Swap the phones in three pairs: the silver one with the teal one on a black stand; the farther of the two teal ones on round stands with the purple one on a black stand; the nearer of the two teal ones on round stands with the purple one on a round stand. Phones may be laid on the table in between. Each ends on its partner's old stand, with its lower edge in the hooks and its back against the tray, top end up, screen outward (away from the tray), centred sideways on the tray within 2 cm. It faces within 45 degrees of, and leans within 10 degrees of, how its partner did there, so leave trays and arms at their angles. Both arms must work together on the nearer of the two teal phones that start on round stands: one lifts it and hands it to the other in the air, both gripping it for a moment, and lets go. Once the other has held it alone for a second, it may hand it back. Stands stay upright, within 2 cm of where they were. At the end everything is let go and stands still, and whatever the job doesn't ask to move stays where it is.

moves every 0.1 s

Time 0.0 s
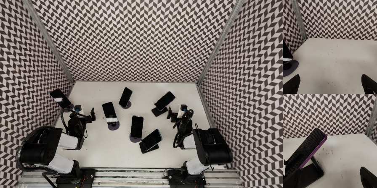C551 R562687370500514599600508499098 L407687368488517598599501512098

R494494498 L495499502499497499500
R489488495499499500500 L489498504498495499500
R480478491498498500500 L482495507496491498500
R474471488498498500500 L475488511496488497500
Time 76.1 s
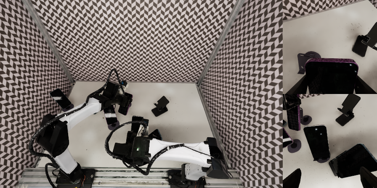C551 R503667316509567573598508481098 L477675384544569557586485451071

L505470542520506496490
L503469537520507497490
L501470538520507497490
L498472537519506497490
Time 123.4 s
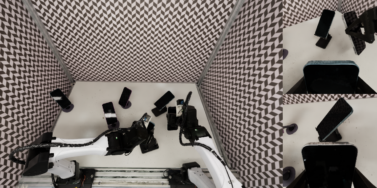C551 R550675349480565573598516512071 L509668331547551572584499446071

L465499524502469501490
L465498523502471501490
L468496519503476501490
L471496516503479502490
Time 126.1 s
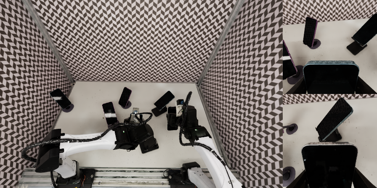C551 R550675349480565573598516512071 L493669341506550587600502492071

L501517506
L500523506
L502524504499503502490
L502524504499503501490
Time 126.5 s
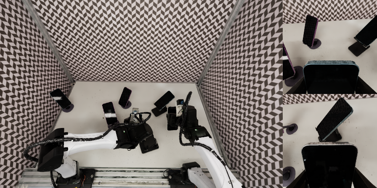C551 R550675349480565573598516512071 L493673343504549587600502494071

L503523503499503501490
L504520502498503501490
L504518501498503500490
L503518500499503500490
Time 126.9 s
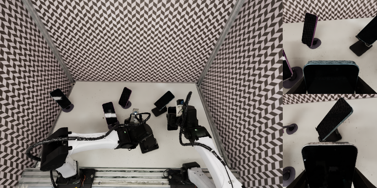C551 R550675349480565573598516512071 L493676345504549587600503494071

L503519498499503500490
L503520498498503501490
L503516498498503501490
L503513498498503501490
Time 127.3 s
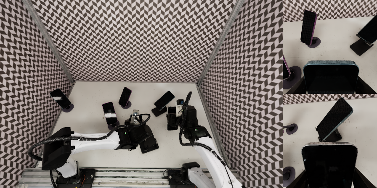C551 R550675349480565573598516512071 L493679345504548587600503494071

L502511498498503501490
L502511498498503501490
L501511497498503501490
L501511497498503501490
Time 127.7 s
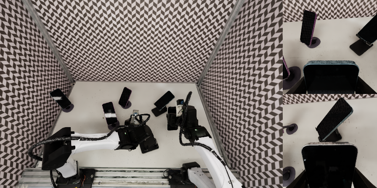C551 R550675349480565573598516512071 L493679345505548588600503493071

L501510497498503501490
L503506498
L503502499
hold
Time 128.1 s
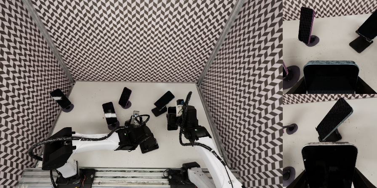C551 R550675349480565573598516512071 L493681344506550587600503491071

hold
hold
hold
hold
L499500500500500500528
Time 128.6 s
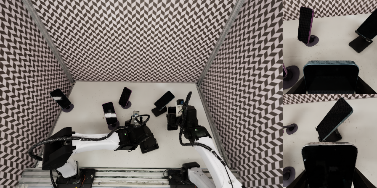C551 R550675349480565573598516512071 L493681344507550587600503491075

L499500500500500500528
L499501500500499500519
L498501500
L498501499
L498501500
L498499495
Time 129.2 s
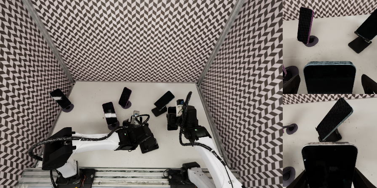C551 R550675349480565573598516512071 L494681344507549587600502491098

L497496491
L497491483
L497485476
L497479474
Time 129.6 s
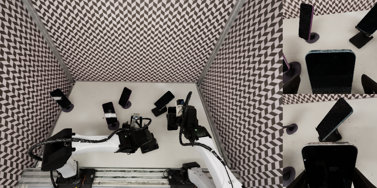C551 R550675349480565573598516512071 L493683341506551586599505490098

L495474477
R492497496498499499490 L484476483499496496500
R485494493495498498490 L473482486496494496500
R474490487492495496490 L461488490492492496500
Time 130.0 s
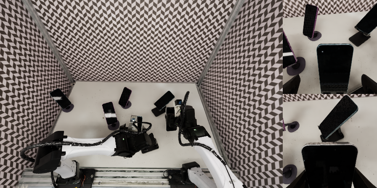C551 R546674348479567571598515515071 L489677334505553585600502492098

R469486484489495495490 L454496491489491496500
R472488482488497495490 L454504491487492497500
R473494478487498494490 L452509493485492497500
R474499476486499492490 L453511493484492497500
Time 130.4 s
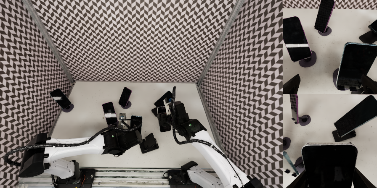C551 R533669344475574563596513523071 L476676333500561580600498502098

R472500474485499491490 L453511493484492496500
R484501481488501493490 L467509493488495497500
R485502482490502493490 L468509492487496497500
R483504480490502493490 L466510492486495497500
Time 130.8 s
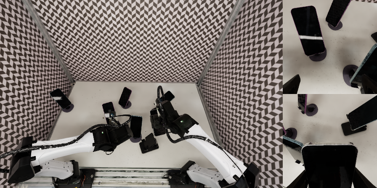C551 R523668338476581553596511527071 L465678333497569572599495510098

R473503477489500492490 L457511493485494497500
R482502483492501494490 L468508492488496498500
R484505484493502494490 L469509491487497498500
R483508482493502493490 L468510492486497498500
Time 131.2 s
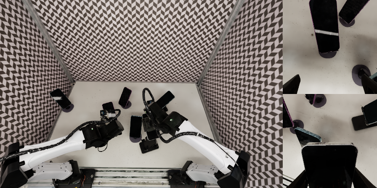C551 R513669333477586545595509530071 L453680334494576564598492519098

R474509479493500492490 L458512493484495497500
R481507484495501494490 L470509491488498498500
R484508486495502494490 L473509490487500497500
R483510486496502493490 L471510490486500497500
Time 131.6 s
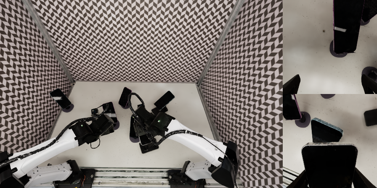C551 R503671328478589539594508533071 L442681334492583556596491527098

R475513485495501492490 L461511491485497497500
R482511486496500493490 L473508490488500498500
R484513489496501493490 L476509489487501497500
R482513489496501493490 L473510490486501496500
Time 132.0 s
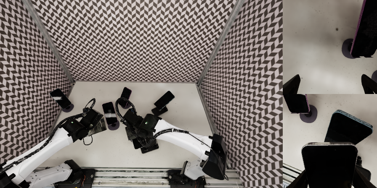C551 R493675324480592535593506536071 L430683334490588546593492535098

R474516489496500493490 L464510491485498495500
R482514489497499494490 L477507490488501496500
R483516491496500493490 L480507490488502495500
R480515492496499494490 L478506491488502494500
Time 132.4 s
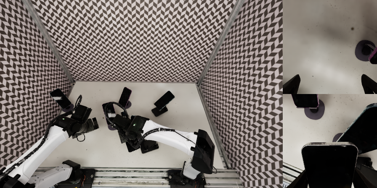C551 R485679321483593531593504538071 L421685333489593536591494541098

R470519491495498494490 L467507493486498494500
R481517490495498494490 L480503495490501495500
R482519491494498494490 L484501497491503494500
R479519493494498494490 L483499498492502494500
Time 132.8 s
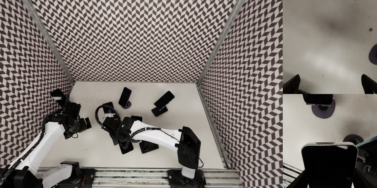C551 R474685320484595527591504540071 L409688332490597523587497549098

R471522492493497493490 L474500498490499494500
R482520491494497493490 L484500498493501495500
R486522490493497492490 L492499498494503495500
R486523491493496492490 L495498498496503495500
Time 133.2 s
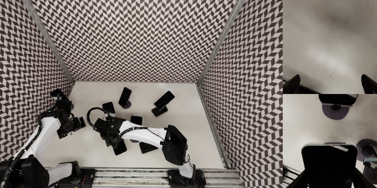C551 R464691320485596523590504543071 L401689332492599515585499552098

R475526492492496492490 L492497500496501495500
R485523491493496492490 L494497500497501496500
R488526489493495491490 L501496500498502496500
R489526489493495490490 L505496500499503497500
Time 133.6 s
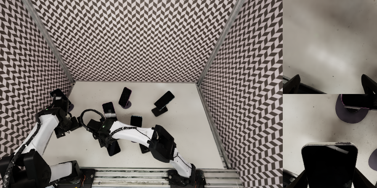C551 R454697320486597518589505545071 L398690332493599512585500553098

R482527491493494491490 L505496499500502497500
R485532490493494491490 L505496500500502497500
R496532488493495490490 L505496500500501497500
R505525489494496490490 L504496500
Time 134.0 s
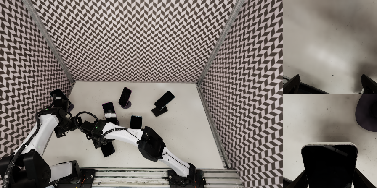C551 R446705320487598513588505548071 L399689332494599512585499552098

R509521491496497491490 L503497500
R510518492497497492490
R511518492497497493490
R511520492497497493490
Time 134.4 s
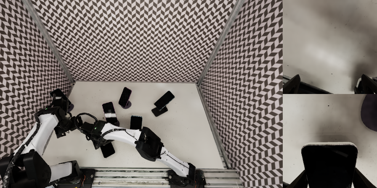C551 R445708320488598512587505549071 L399689332496599511585498552098

R511521492497498493490
R512522492497498493490
R513523492497498492490
R513524493497498492490
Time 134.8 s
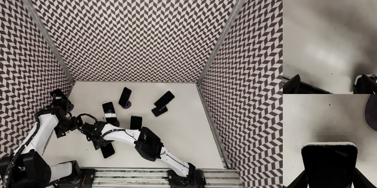C551 R445710320487598512587506549071 L399689332496599511585497552098

R513523493498498492490
R514521493498498492490
R514518492497498492490
R514515492498498492490
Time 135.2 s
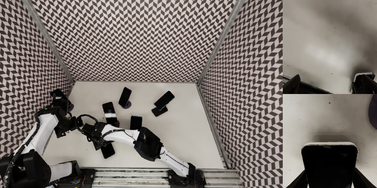C551 R445712320487598512587505549071 L399689332496599511585497552098

R514514493498498493490
R514514493498498492490
R514513493498498492490
R512510493498498493490
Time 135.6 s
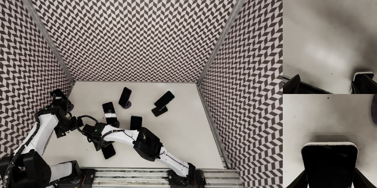C551 R446714319489599511587504550071 L399689332496599511585497552098

R510507494498499494490
R508504497499499496490
R506502499
R503501500
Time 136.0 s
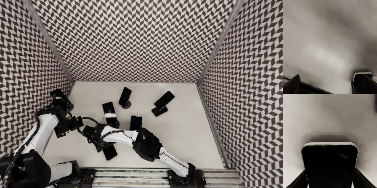C551 R448716318493599510586501551071 L399689332496599511585497552098

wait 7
R500498501
hold
hold
R500498501
R499498501
hold
R499498501
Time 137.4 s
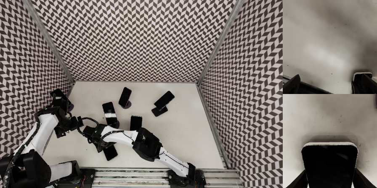C551 R448716318494599509586500551071 L399689332496599511585497552098

R499498501500501501528
R499498501500501501528
R499498501500501501520
R499498501
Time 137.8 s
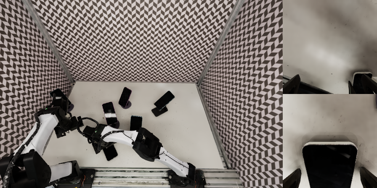C551 R448716318494599509586500551098 L399689332496599512585497552098

R499498500
R499498500
hold
R499493500
R500488499
R501478498
R501468497
R502456498
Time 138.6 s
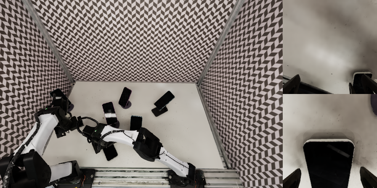C551 R448713318494599509586500551098 L399689332496599512585497552098

R504449498502501502500
R512448501506501503500
R520451505509502502500
R523458506510502502500
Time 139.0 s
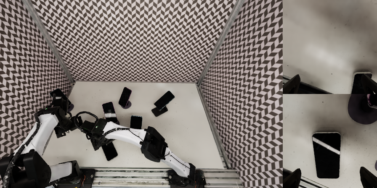C551 R451697318490598514587501550098 L399689332496599512585497552098

R525463510511503502500
R526469513512503501500
R526470517512504502500
R525469520512503503500 L505502499
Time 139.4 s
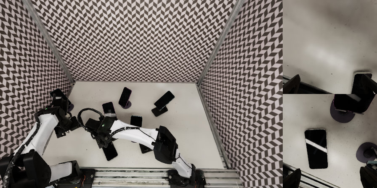C551 R460687320490597524588497548098 L399689332496599512585497552098

R526468523511503504500 L510503497
R526468525510503503500 L514504496
R526470526508502502500 L523506491
R527472525507501501500 L530510487
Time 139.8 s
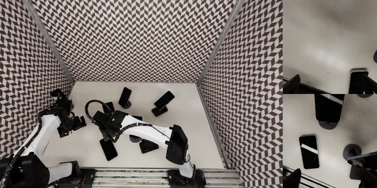C551 R468677327487594532590498543098 L405689332497599513587496550098

R529475523505500500500 L533512485498497501500
R532477523505499499500 L534513485497496502500
R532478524504499499500 L534513485498494503500
R533480524504499499500 L534513485498493503500
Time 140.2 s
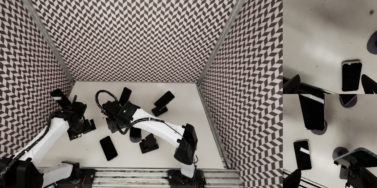C551 R477669333486592536591498541098 L417691329498599512588496546098

R532483527504498499500 L533513484498492503500
R531487527504498500500 L533512485499492503500
R529489528504497501500 L532514485498492504500
R526491530504497502500 L530515486498491504500
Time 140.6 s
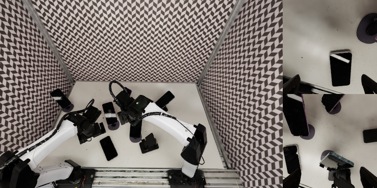C551 R490664343487590541592496538098 L433693324499599512589496546098

R522491533505496504500 L527516487498491505500
R518492533505496505500 L525514489499492505500
R508495522504495505500 L514510493499492504500
R504496520504495505500 L507507497500493504500
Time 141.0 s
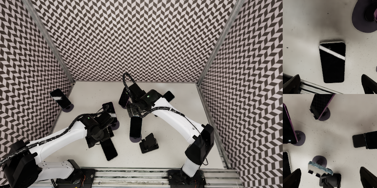C551 R499662353486589544593497537098 L443697321497600509587498549098

R503497519504495505500 L504503499501494503500
R504497520504495505500 L504503499501496504500
R505496521504496505500 L504504498500497504500
R502495517504496505500 L501504499500497504500
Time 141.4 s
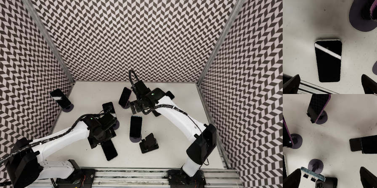C551 R502662357484588545593498538098 L446697320497599510586497551098

R498495512504496504500 L498503499500497504500
R497496510504496504500 L497502500501498504500
R497497509503496504500 L495502500500499504500
R499497510503497504500 L495502500500499504500
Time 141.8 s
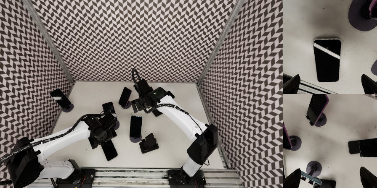C551 R504662360482587546592498539098 L447697320497599510585497552098

R499497511503497504500 L494502500500499504500
R499496511503497504500 L494502500500499504500
R497496509503497504500 L494502500500499504500
R496496507503497504500 L495502499500499503500
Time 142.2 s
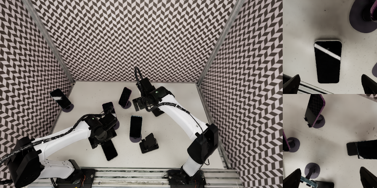C551 R506662363481586547592499538098 L446698321495599510585498553098

R494497504503497503500 L496501498
R494497503503497503500 L497501498
R494497503502498503500 L498501497
R494496504502498503500 L499501498
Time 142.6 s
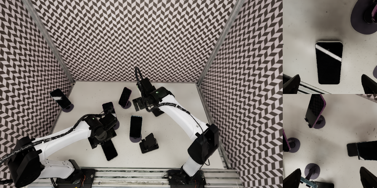C551 R505662363480586548592500539098 L446698321494599511585499553098

R495496503502498502500 L499501498
R496497503
R498498502
hold
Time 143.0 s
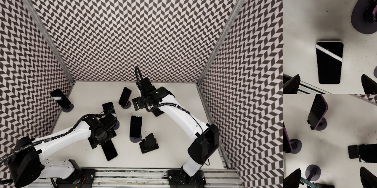C551 R504661364478585549591500541098 L446698320494599510585500553098

hold
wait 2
L499508500
L499516501
L498527503
